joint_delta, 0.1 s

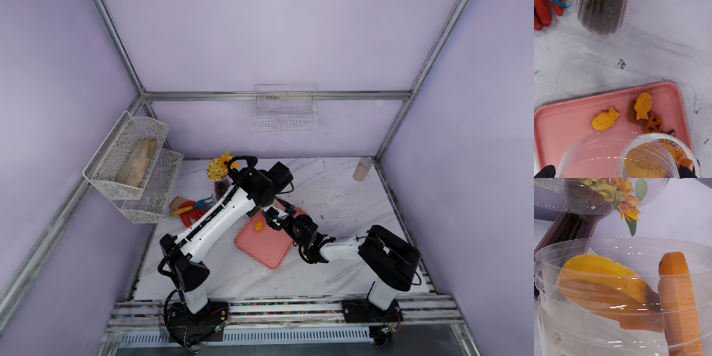R joints 51 101 41 57 14 -31, 335 46 179, 80 60 -4, 53 -67 52, 63. L joints -46 102 115 -89 -30 -90, 303 109 269, 51 20 -84, 67 -71 23, 66. Camera -118 67 899, 63 -1 -78, -2 -100 0

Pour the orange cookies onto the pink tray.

R501493503504497502488 L500509500536503492484
